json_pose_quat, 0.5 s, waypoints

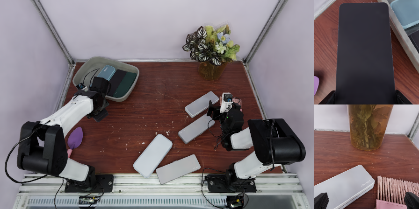R 362 -306 99, 96 -5 -26, -3 -100 7, 94. L 331 322 111, 38 41 -83, 70 -71 -3, 68. Camera -111 10 846, 53 0 -85, 0 -100 0
{"right": {"position": [0.362, -0.306, 0.099], "rotation": [0.037, 0.795, 0.006, 0.605], "gripper": 0.094}, "left": {"position": [0.331, 0.322, 0.111], "rotation": [0.123, -0.886, -0.361, -0.264], "gripper": 0.068}}

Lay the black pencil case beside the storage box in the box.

{"left": {"position": [0.450, 0.379, 0.131], "rotation": [0.041, -0.954, -0.031, -0.295], "gripper": 0.050}}
